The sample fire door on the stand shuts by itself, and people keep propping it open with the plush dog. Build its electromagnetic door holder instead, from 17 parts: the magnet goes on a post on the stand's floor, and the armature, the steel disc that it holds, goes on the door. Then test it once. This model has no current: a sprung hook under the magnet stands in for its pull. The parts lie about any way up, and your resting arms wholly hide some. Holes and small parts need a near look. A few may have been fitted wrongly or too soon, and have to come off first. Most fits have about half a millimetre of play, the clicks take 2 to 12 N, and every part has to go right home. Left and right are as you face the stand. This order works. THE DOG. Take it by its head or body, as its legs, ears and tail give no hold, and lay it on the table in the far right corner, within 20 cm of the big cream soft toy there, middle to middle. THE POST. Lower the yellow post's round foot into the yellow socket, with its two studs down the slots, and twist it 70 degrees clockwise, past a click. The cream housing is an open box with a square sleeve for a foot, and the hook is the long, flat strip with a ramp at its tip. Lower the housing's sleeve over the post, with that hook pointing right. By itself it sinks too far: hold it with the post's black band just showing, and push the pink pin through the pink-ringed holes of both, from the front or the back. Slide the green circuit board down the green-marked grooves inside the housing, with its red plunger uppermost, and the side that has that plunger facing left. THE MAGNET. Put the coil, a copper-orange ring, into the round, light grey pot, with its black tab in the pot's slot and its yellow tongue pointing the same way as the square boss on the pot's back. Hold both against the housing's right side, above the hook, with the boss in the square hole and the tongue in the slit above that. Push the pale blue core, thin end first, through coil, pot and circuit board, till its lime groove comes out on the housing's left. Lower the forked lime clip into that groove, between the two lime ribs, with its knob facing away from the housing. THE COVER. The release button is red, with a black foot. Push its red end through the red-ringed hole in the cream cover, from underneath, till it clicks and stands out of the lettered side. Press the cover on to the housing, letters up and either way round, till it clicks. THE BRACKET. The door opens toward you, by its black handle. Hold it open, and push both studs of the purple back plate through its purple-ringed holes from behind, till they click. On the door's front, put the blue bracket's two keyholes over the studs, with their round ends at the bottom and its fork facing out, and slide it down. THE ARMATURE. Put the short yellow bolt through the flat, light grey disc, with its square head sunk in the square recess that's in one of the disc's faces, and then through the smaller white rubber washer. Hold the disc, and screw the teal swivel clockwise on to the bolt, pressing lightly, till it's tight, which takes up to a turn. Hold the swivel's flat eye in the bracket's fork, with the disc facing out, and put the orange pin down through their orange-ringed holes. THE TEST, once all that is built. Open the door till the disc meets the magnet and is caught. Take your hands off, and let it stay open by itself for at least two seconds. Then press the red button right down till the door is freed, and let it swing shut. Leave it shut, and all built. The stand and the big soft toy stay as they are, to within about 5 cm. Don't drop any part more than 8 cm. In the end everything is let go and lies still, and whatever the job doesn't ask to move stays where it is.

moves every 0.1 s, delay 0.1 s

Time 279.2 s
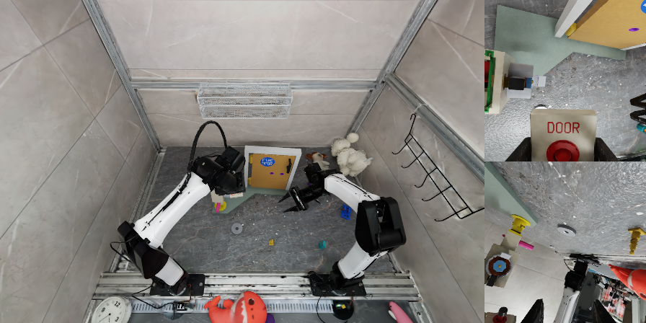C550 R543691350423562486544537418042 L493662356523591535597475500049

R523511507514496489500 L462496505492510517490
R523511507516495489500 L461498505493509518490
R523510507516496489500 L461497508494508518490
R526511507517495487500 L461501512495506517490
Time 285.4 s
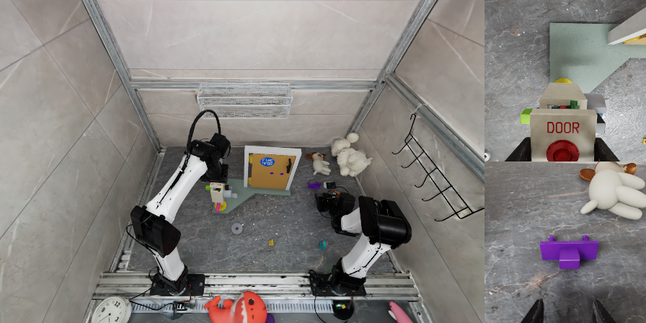C550 R599717380488547588599501513042 L474668368502596528600500491050

R499494516505499499500
R498499515504499500500
R497502514503500500500
R498500513
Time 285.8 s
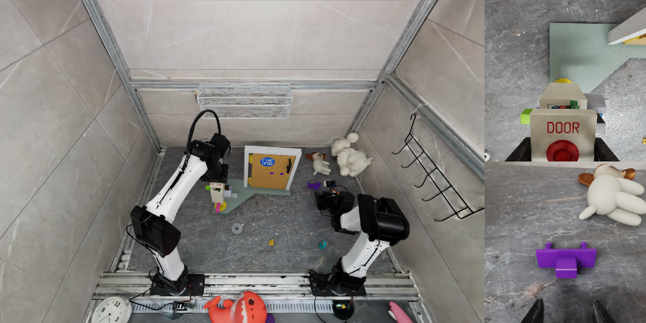C550 R600717383488546588599501513042 L474668368502596528600500491050

R498497512503500500500
R498494511504500499500
R497494510504500500500
R497496509503500500500
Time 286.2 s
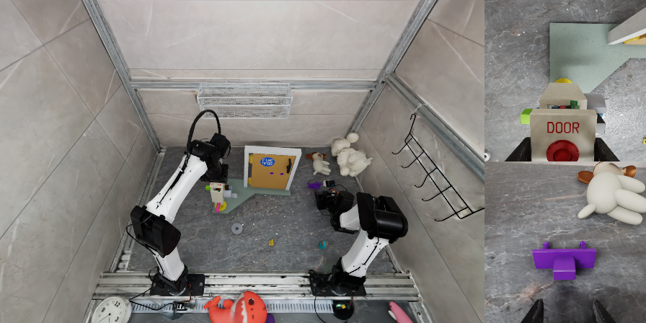C550 R600718383488546588599500513042 L474668368502596528600500491050

R497495509503500500500
R498496508503500500500
R499497505
R500499503
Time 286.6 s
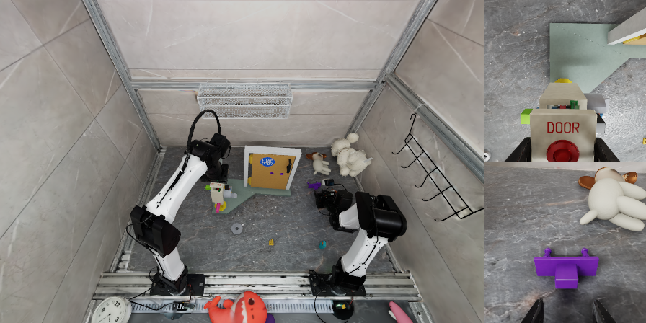C550 R599717385488544589599499513042 L474668368502596528600500491050

hold
hold
hold
hold
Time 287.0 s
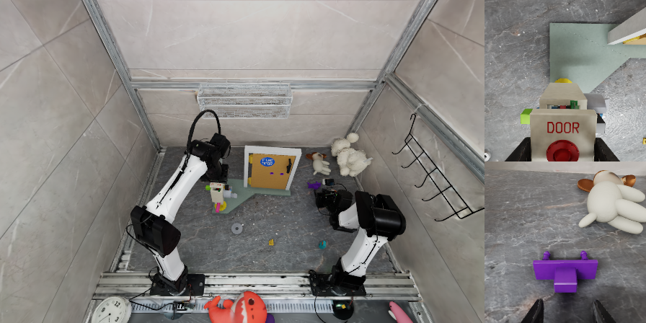C550 R599717386489543590599500513042 L474668368502596528600500491050

hold
L500501500
L500503500
L500506500
L500509500
L500511499
L500510498
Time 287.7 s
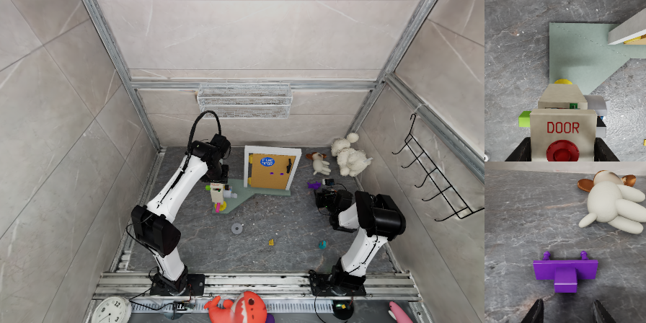C550 R599717386489543590599500513042 L474669368502596527600501491050

L500507498
L500505498
L499500499
L499499498
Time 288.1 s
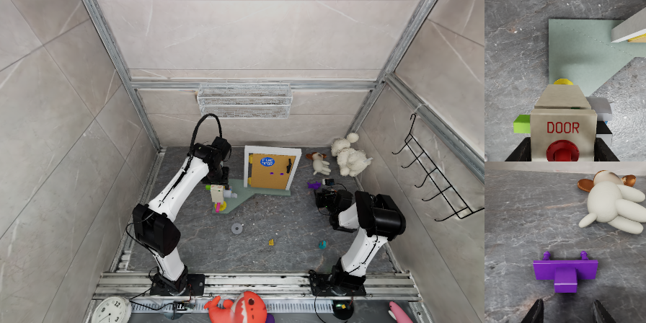C550 R599717386489543590599500513042 L474673368501596526600501491050

L499499498
L499499498
L499499498
L499498498
L499499498
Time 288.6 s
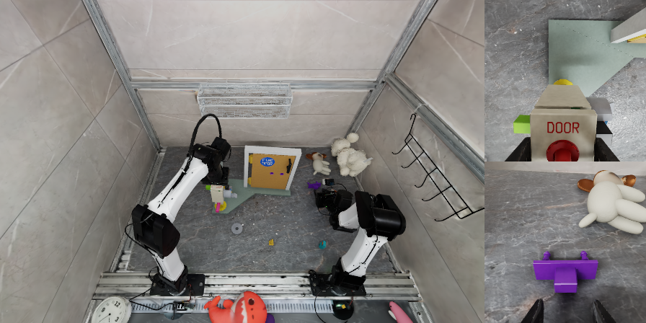C550 R599717386489543590599500513042 L474673368502596527600501491050

L499499499
hold
hold
hold
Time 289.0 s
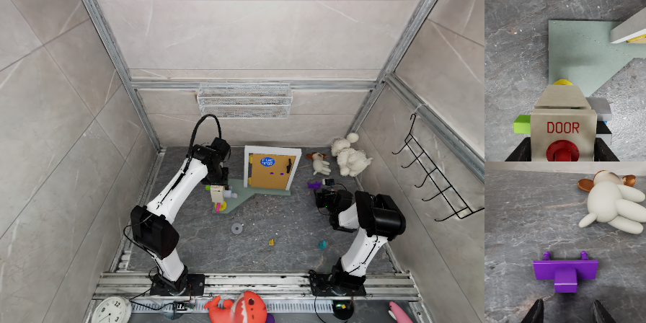C550 R599717386489543590599500513042 L474672368502596528600500491050

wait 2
L499501498500501500490
L499502498
L499503499
L500503500
L501504501
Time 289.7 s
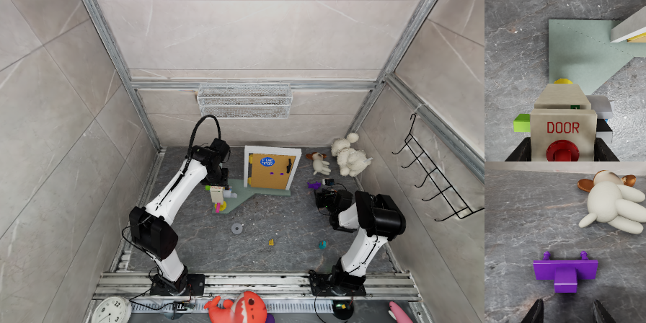C550 R599717386489543590599500513042 L473673367502596528600500491050

L501503500
L501502500
L500502500
L500502500
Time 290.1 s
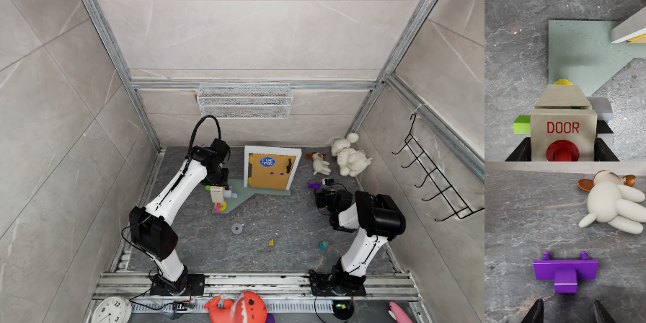C550 R599717386489543589599500513042 L474673368502596528600500491050

L500502500
L500502500
L500502500
L500502500
L500502500
L500502500
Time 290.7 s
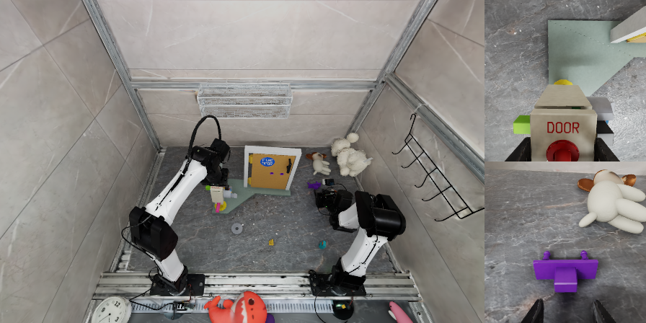C550 R599717386489543589599500513042 L474673368502596528600500490050

L500502500
L500502500
L500502500
L500502500
L500502499
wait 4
L500502499
L499503499
L499504499
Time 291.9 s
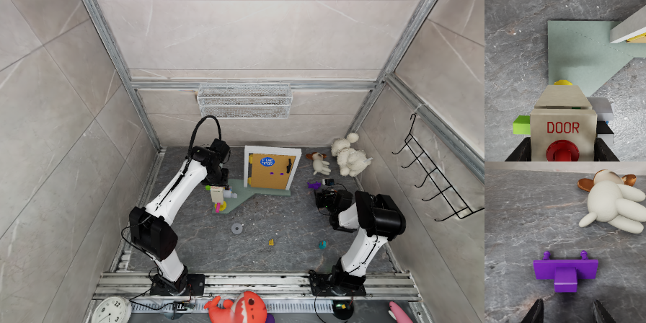C550 R599717386489543589599500513042 L474673368503596529600500490050

L499505499499500499490
L498507497498500500490
L497509496496500501490
L498510495495500501490
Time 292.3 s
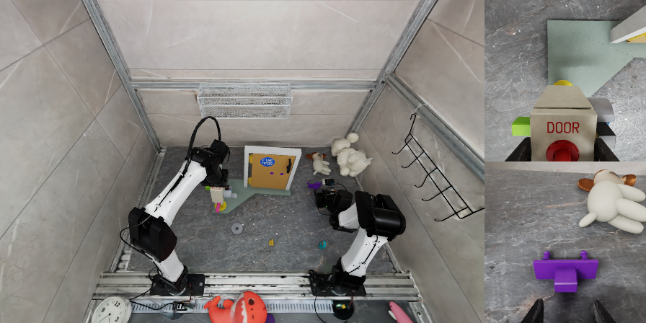C550 R599717386489543589599500513042 L473674367503596529600500490050

L499512494494500502490
L498514493493500502490
L498516492492500503490
L498516493492500503490
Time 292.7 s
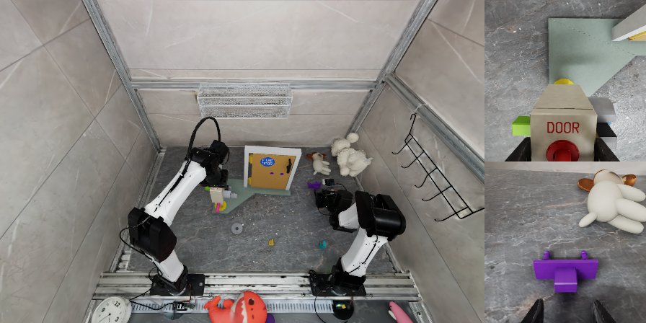C550 R599717386489543589599500513042 L473674367503596528600500490050

L498516493492500502490
L498516493492500502490
L498516493492500502490
L498516493492500503490
L498516493493500503490
L498516493492500502490
L498516493492500502490
L498516493492500503490
L498516493493500503490
L499508496496500501490
L500500500500500500490
L500500500500500500520
L500500499500500500520
L500500499500500500518
L500497501
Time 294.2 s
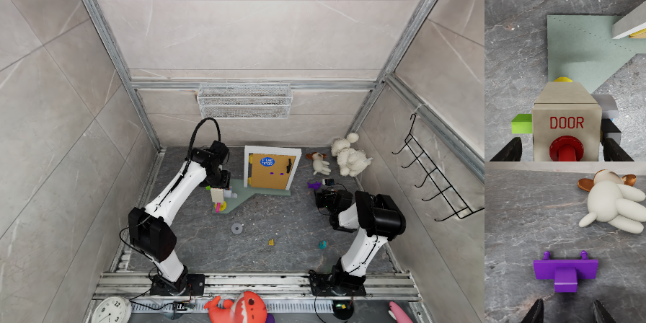C550 R599717386489543589599500513042 L473675366503596527600500490068

L500496502
L500496502
L500496502
L500496502
L500496502
L500496502
L500496502
L500496502
L500496502
L500496502
L500497502
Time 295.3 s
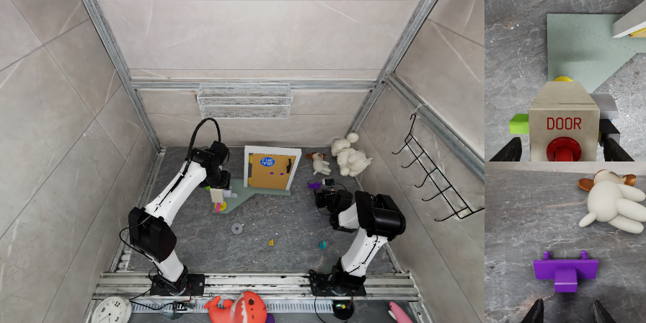C550 R599717386489543589599500513042 L473675366503596527600499490068

L500498501
L499499501
hold
hold
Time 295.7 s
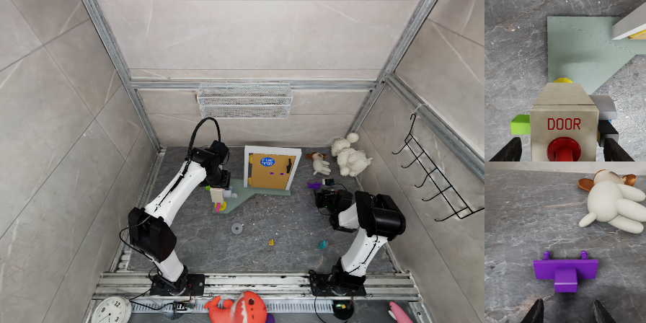C550 R599717386489543589599500513042 L473675367503596528600500490068

R500500502
R499501505
R499502509
R498504511
R499505512
R499505511
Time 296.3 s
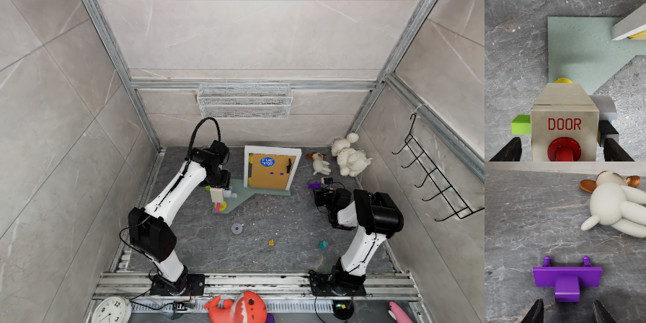C550 R598718389487543589599500514042 L473675367503596528600500490068

R501503508
R501502508
R502502508
R502503509
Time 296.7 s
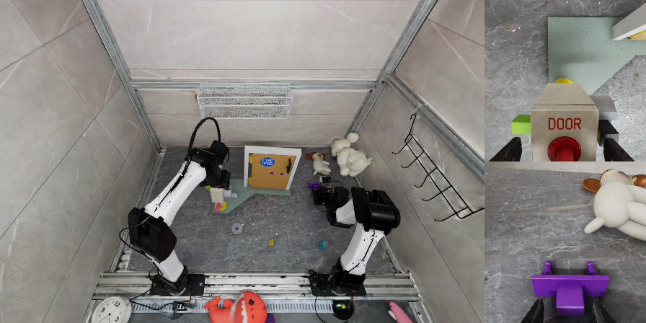C550 R598719391487543589599500515042 L473675367503596528600500490068

R502503508
R501503508
R501502505
R502500504
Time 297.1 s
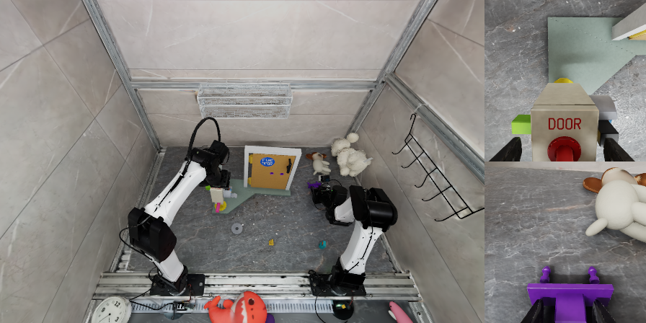C550 R597720394487544589599500515042 L473675367503596528600500490068

R503499502
R503499502
R503499502
R503499502
R503498501
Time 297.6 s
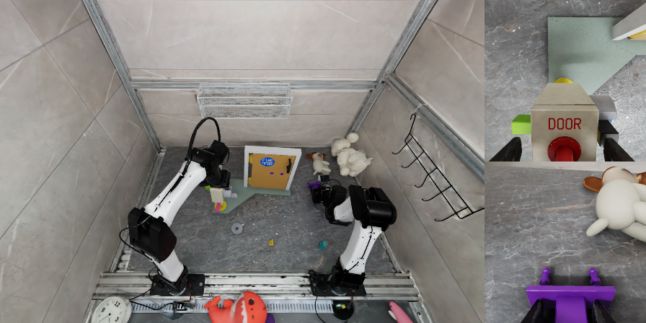C550 R597721394487544589599500514042 L473675367503596528600500490068

R502498501
hold
hold
R500499500501500500460
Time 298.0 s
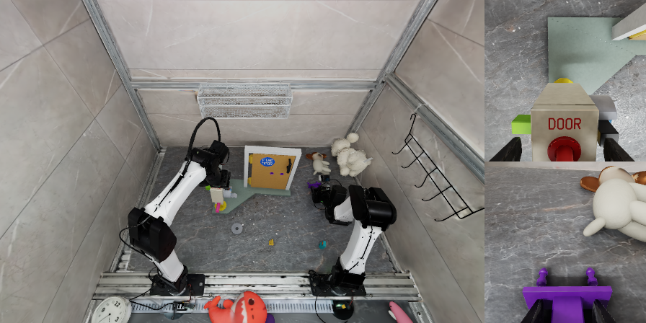C550 R598721394488544589599500513042 L473675367503596528600500490068

R500499500501500500460
R500498500501500500480
R500499500501500500480
R500499500501500500480
hold
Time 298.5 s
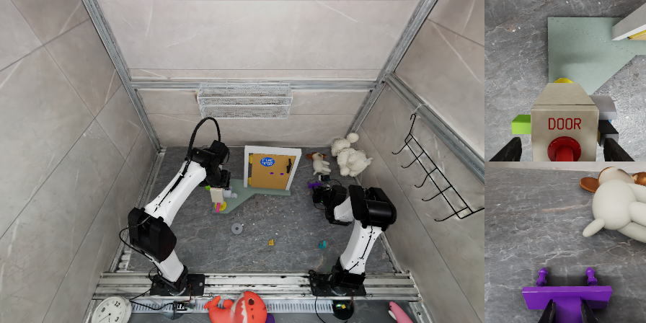C550 R598720394489543589599500513021 L473675367503596528600500490068

hold
hold
hold
hold
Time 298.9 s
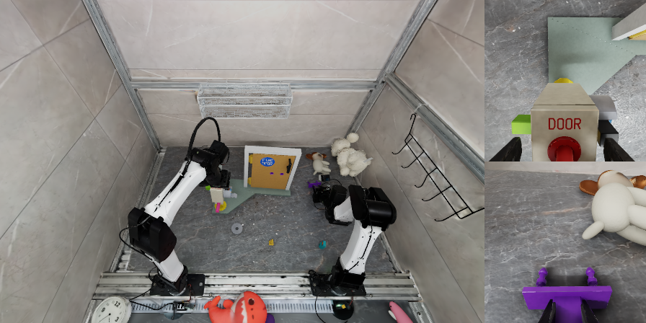C550 R598720395489543590599500513021 L473675367503596528600500490068

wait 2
R499495498499499500490 L502491496
R499489497497500500490 L503481492
R500481498499500500490 L502473490500498501500
R500471500 L499471488500496502500
R500474501 L508475491502496502464
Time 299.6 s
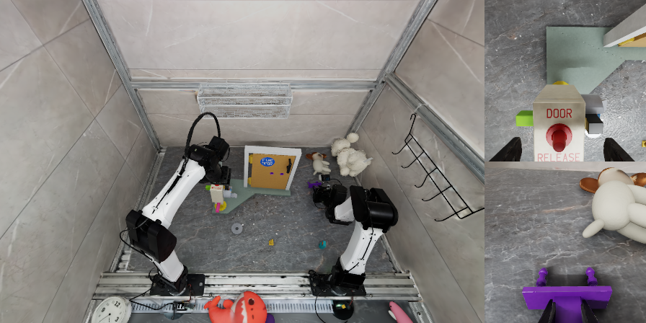C550 R598718394489544589599500513021 L475667367505594532600498490068

R500484500 L517479495504497502464
R500492500 L518488497503497502480
R500494500 L524494502504498502500
R500491501 L528499506504497502500
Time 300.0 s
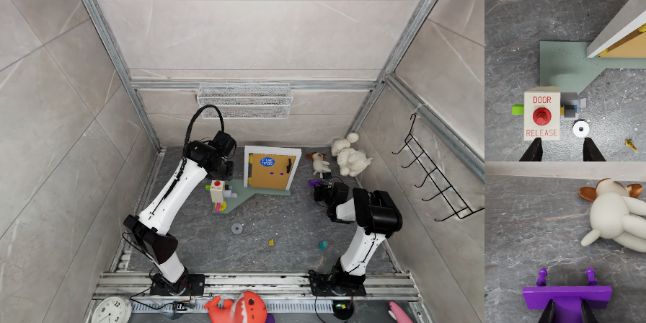C550 R598715394489545589599500513022 L481655366507591542599497490033

R500490503 L535500510506498501500
R500493503 L529502510505498501500
R500496503 L531500511506498500500
R500498502 L534498513508498499500
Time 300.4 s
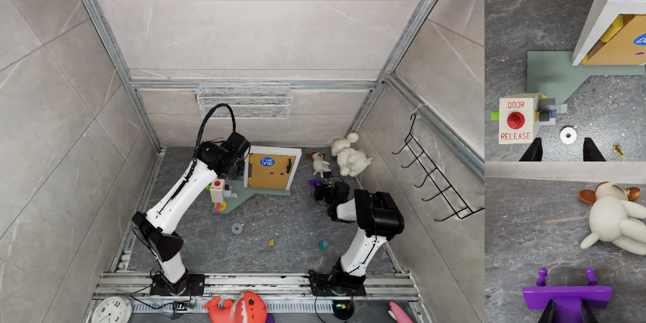C550 R598713394489544589599500513022 L491652366509588547599496488033

L541496515510499499500
L534501513508499499500
L535502513508499499500
L537503513509499499500
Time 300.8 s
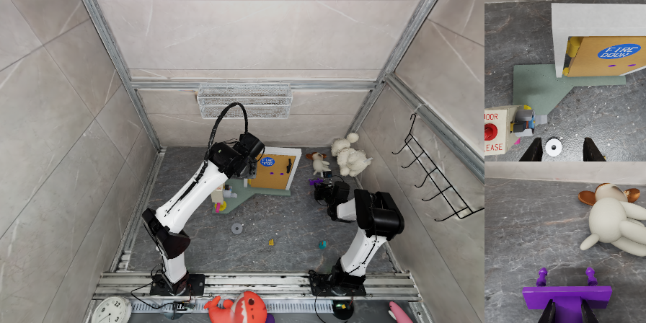C550 R598713394489544589599500513022 L503649367513583555599495485033

L543501515511499499500
L535503513509499500500
L536505513509499499500
L537505513510499499500
